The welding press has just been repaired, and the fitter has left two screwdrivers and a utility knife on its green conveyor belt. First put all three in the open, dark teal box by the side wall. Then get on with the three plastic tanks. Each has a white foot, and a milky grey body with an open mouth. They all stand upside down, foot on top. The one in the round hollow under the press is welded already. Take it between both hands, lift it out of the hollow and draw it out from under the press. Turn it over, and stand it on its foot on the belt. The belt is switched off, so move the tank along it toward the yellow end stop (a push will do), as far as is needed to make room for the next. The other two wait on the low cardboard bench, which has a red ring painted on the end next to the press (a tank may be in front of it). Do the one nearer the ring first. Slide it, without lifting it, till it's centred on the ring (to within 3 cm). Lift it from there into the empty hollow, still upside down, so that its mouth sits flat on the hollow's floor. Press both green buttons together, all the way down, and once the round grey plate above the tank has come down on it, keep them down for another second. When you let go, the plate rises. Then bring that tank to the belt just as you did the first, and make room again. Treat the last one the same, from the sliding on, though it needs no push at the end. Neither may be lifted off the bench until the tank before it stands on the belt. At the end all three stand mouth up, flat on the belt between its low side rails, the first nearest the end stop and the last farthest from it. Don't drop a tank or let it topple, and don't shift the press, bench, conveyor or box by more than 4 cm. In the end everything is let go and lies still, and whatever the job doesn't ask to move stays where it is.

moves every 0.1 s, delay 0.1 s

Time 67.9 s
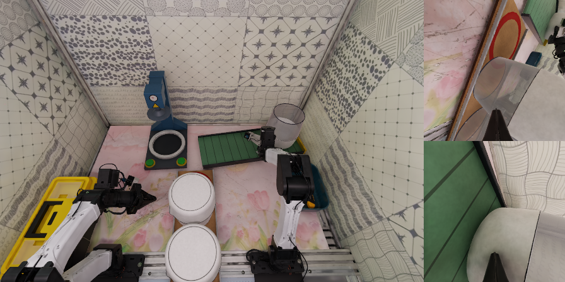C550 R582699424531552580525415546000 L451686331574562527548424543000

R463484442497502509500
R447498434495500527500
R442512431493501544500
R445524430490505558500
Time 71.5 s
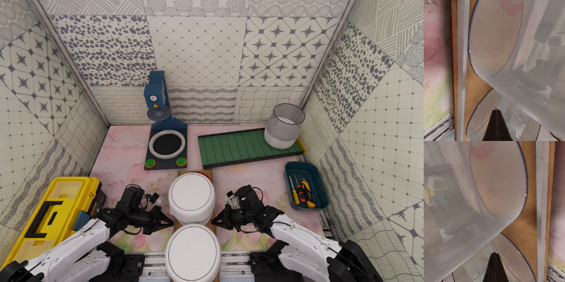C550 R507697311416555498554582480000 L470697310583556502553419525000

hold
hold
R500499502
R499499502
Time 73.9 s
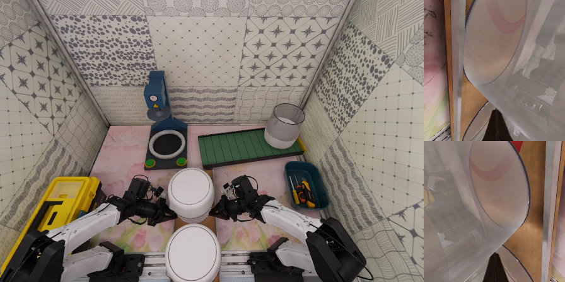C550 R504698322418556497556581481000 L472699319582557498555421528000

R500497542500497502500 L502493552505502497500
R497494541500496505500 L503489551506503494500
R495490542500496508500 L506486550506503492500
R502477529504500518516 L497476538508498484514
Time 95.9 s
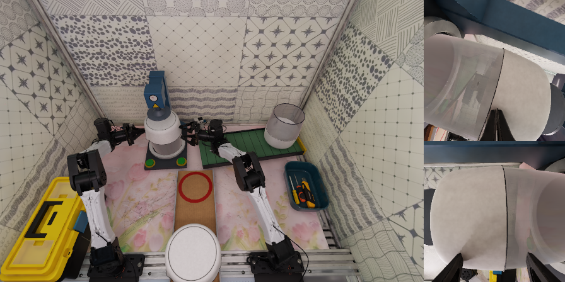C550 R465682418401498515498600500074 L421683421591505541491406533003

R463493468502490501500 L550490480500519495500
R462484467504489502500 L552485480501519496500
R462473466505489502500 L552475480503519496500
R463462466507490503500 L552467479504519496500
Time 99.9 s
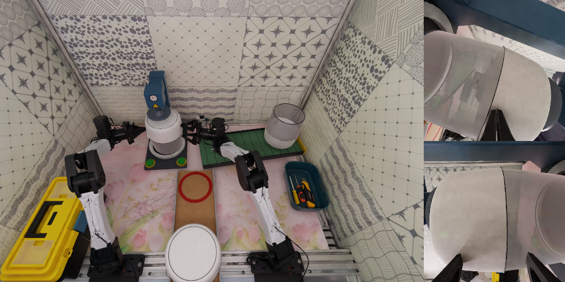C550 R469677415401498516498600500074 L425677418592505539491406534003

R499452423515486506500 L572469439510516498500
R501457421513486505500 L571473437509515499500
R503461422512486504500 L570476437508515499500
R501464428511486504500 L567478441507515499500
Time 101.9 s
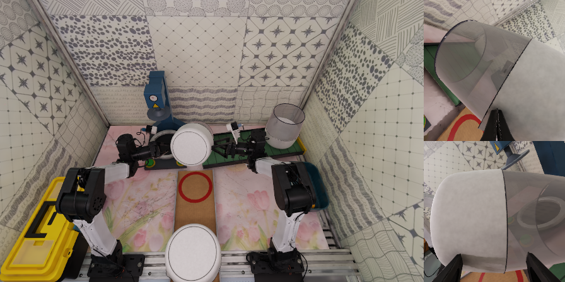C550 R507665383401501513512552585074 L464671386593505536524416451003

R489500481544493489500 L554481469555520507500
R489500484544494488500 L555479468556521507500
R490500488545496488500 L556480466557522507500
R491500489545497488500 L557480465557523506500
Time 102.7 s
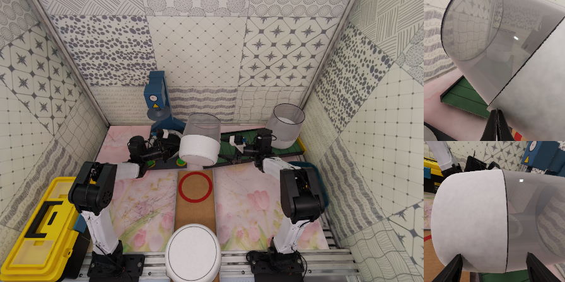C550 R514667382402509517514467594074 L472677391592505540540483410003

R496499505546507487500 L562487465556527505500
R496499511547509486500 L563489466555527505500
R496498515547511486500 L564490466555528505500
R497497519548513487500 L566492464554529505500
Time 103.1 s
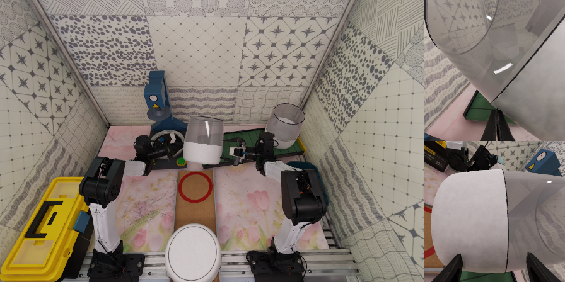C550 R517670383404511525512434574074 L476680397592502540538526411003

R499497523549515487500 L568496462553531505500
R499494525549516488500 L569499459551532505500
R500491526549517488500 L570503456548533505500
R498487525547517490500 L571505455544533505500
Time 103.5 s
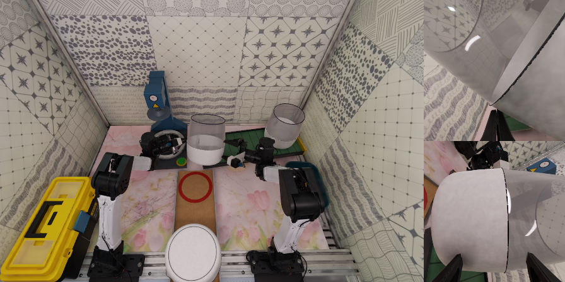C550 R519675386408509538508410542074 L480682406592497540532566431003

R495484522545516491500 L573507454541534505500
R493482521540514493500 L573509453535534505500
R490481517535512494500 L573513452529534505500
R487478515530509496500 L572515449521535505500
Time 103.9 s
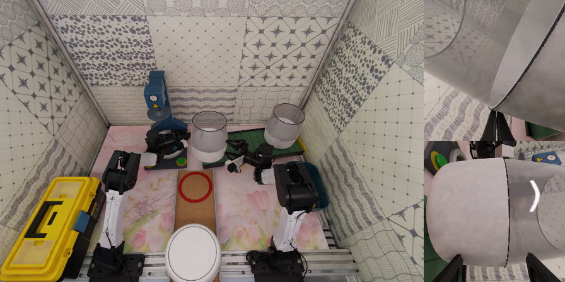C550 R523681394416505555502401512074 L483683415592492538524588459003

R484476513526506497500 L572517449516535504500
R480476511521502499500 L571518448510535504500
R477476509517500501500 L570518449506534503500
R474475506513497502500 L568516447502534503500
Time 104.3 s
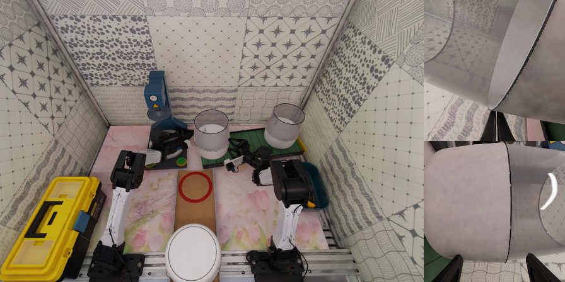C550 R527684401425501566497400499074 L486685422593489535521594473003

R472474503512495503500 L567515445499533502500
R469473498510492503500 L565513442499532503500
R467472495510490503500 L564512441499531503500
R465471491510489503500 L564511438499531503500
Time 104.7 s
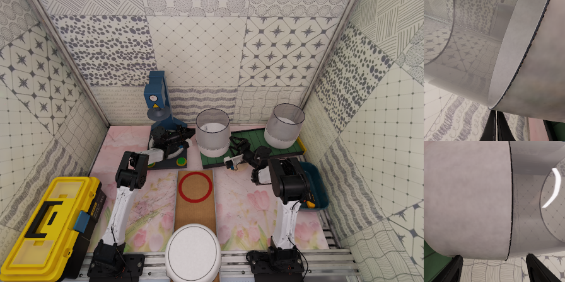C550 R528685405430501571496400497074 L488687425594488532521595475003

R465471490510488503500 L563510437499531503500
R464471489510488503500 L562511436499530503500
R464471489510488502500 L562511436499530503500
R464470489510488503500 L562510436499530503500
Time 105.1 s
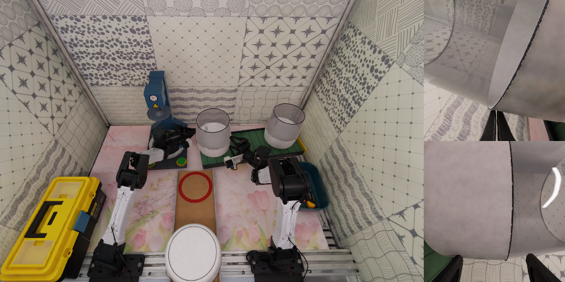C550 R529686406430501572496400498074 L488687426594488532521595475003

R464470489510488503500 L562510436499530503500
R464470488510487503500 L562510436499530503500
R463470488510487502500 L562510436499530503500
R463473488510487503500 L562512437499530504500
R464476488509487504500 L561513437498530505500
R464480488507487505500 L561521437496530506500
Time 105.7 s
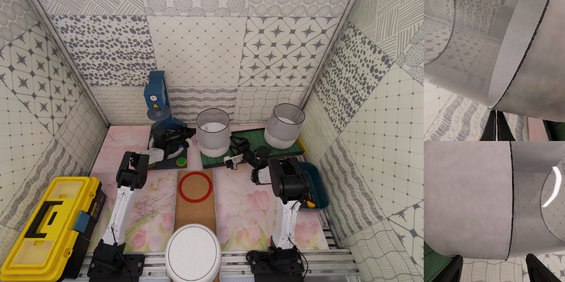C550 R529686406431501572496400497074 L488688425594488532521594474003

R464484488506487506500 L560528437495530507500
R465485488506486506500 L560530436494530507500
R465485488506486505500 L559531436494531507500
R465486487506486504500 L559531435494531506500
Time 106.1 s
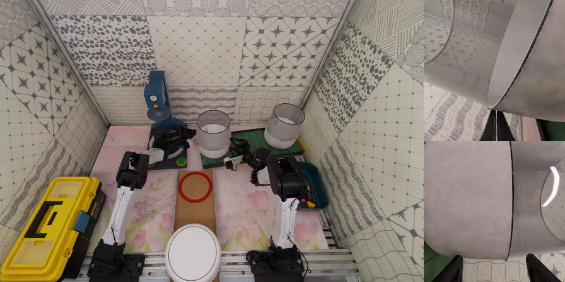C550 R529689406431501572498400500074 L488691426594492532518594471003

R465486487507486503500 L558531434494531505500
R465487487506487503500 L557530433494531505500
R465488487506487503500 L557529433493531504500
R466488487505487503500 L557527433493531504500
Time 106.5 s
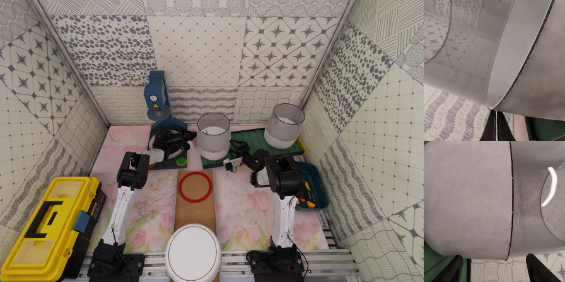C550 R529693406431503572499400502074 L488695426595495532515594469003

R465491487503487503500 L557530433491531504500
R465491487502486503500 L557530433490530504500
R465490487502486503500 L557530433490530503500
R465490487502486503500 L557530433490530503500
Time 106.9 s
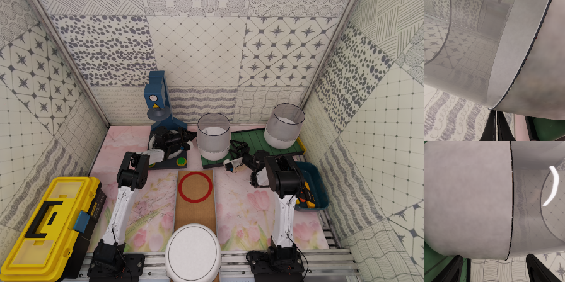C550 R529694406431502572499400501074 L488695426595495532515594470003

R465490487502486503500 L557530433490530504500
R464490487502486502500 L557530433490530503500
R464490487502486502500 L557530433490530503500
R464489487502486502500 L556530434489530503500
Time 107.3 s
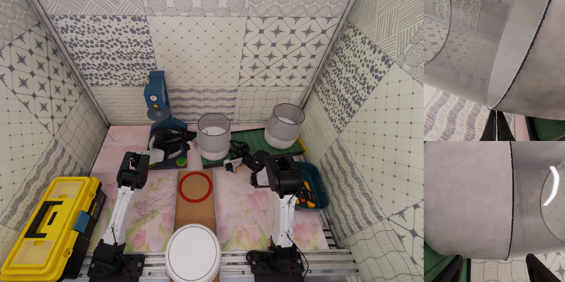C550 R529694406431501572499400501074 L489695426595495532514594470003

R464490487502486502500 L556530434489530503500
R474496491499490502500 L544532447489524503500
R483502494497494502500 L531534461488518503500
R494504499497498502500 L516533475488511503500
R504505503496502502500 L501533489488504502500
R509499495494502501500 L491513490490503502500
R513493487493502501500 L481492491493502501500
R514510480478508498491 L469484490498497501500
R515527476466515494491 L461481489503493502500
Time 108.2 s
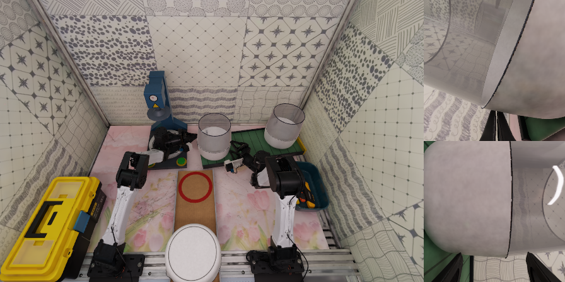C550 R530694404432504573499400505073 L487697423596498529513593466004

R510531466458518489480 L443478487502486502500
R507534455454519484484 L432475485500482502500
R501528445455516480477 L436478482480476495500
R502523441457515477485 L444482483462473488500
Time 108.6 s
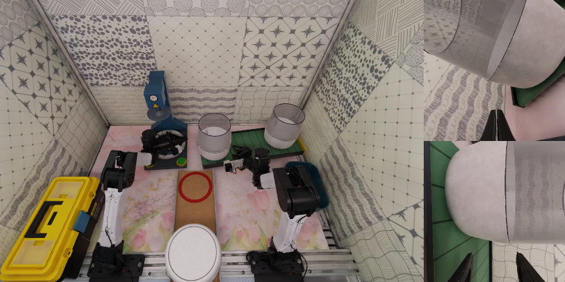C550 R532694397444532577492406533048 L471694416592502539514591462004

R505521441456517477479 L459488478449471481500
R505515442456520478486 L467494475443470478500
R503507444456529481482 L469499470441469476500
R501502443457537483489 L469503468441467475500
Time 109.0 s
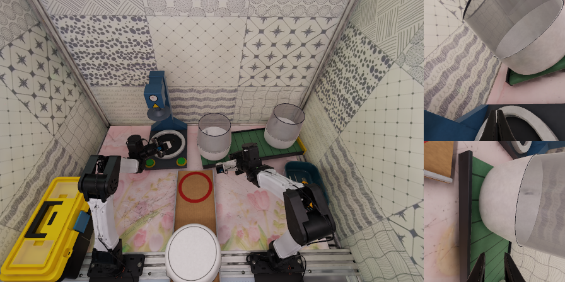C550 R527692385463564567481424562021 L458689407579512560539564435004

R489493459467542483482 L469507463442465474500
R480489475476544481487 L469511460442464473500
R461499499492544487500 L471509456444463472500
R448505515506544494500 L475506453446463471500
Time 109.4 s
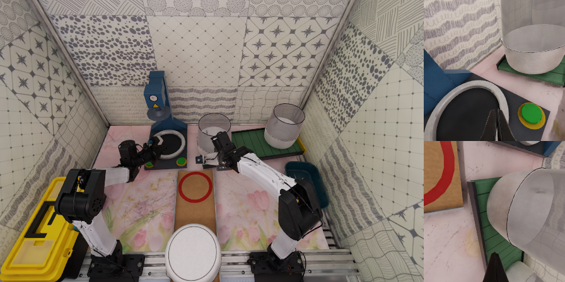C550 R512683380488581557495442581000 L451687395564529571571514431004

R450513526516540497500 L482502453450468466500
R452513538521535499500 L487500455453472461500
R468514545523526498500 L488503458454475457500
R479514549523517495500 L490505460454477454500
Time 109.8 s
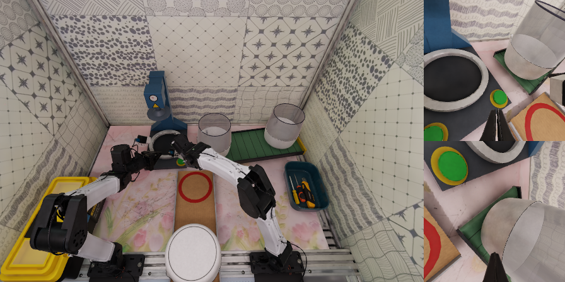C550 R487688389507574567517433572000 L447682382556540573582463457004

R491517546521514494500 L489505461455477453496
R493517547520513495500 L489505461455476453500
R503513539515510497500 L491505460455476453500
R513509532510507498500 L492505460455476454500
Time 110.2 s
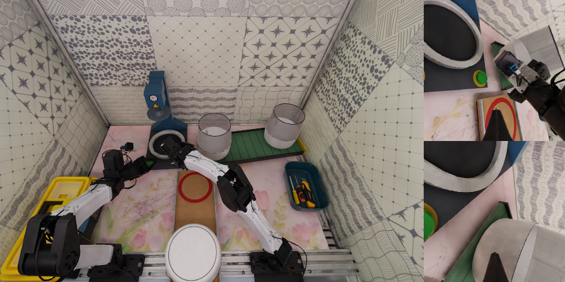C550 R479696403517560578523420556000 L444680372558543570561421497000

R525501524507505498500 L492505462459478457500
R530498521507504499500 L491505464462479461500
R538500514505503498500 L492505471471484470500
R542490510504501500500 L494504478479488479500
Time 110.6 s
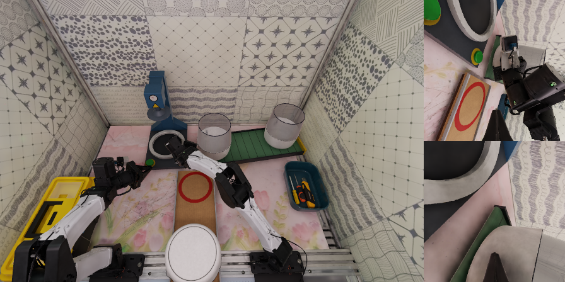C550 R485703410521556580523417551000 L441679362560542568523409536000

R547473511506501502500 L496505487489493489500
R558467515507503503500 L497506492495497496500
R568469517507505502500 L498507495498498499500
R572474517507505501500 L498507496
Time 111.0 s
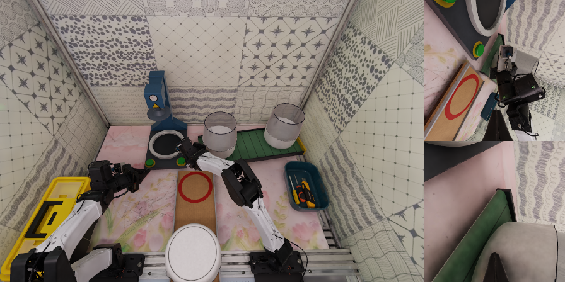C550 R496704411519556581521417552000 L440678359560542568510411545000

R571478514506505499500 L498507496
R568480511506505498500 L498507496
R565482508505505498500 L498506496
R565484507504506498500 L498506496
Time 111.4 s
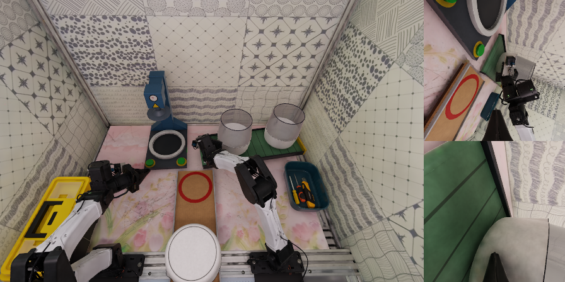C550 R516703415522554581522416550000 L440678359560542568510412546000

R557484506504506499500 L498504498
R549485504503506499500 L498502500
R542486503503505499500
R537486503503504499500 L499499501
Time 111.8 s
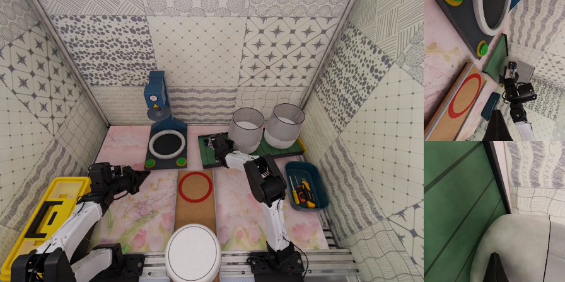C550 R530703417524554581522416549000 L440680358560543568510412547000

R539487501503505499500 L499499501
R543487501502507499500
R538486500502507499500
R529485499503507499500
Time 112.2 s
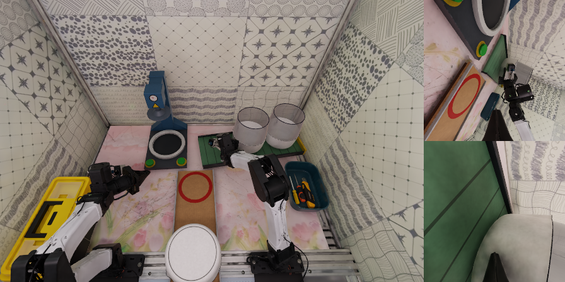C550 R536704418524554580522416550000 L440679358560542568509412546000

R522486498503506499500
R518486498503506499500
R518486497503506499500
R518486497503506499500
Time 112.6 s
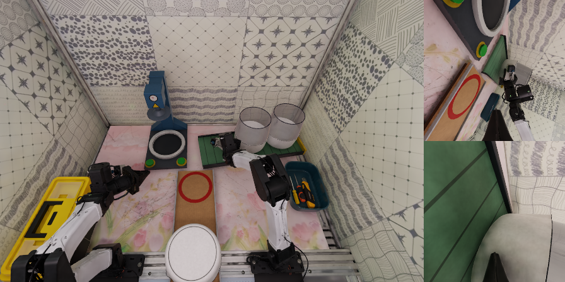C550 R538704419525554580523416549000 L439679358559542568509412546000

R518486498503506499500
R516488500502505499500
R513489501502505500500
R508492501502504500500
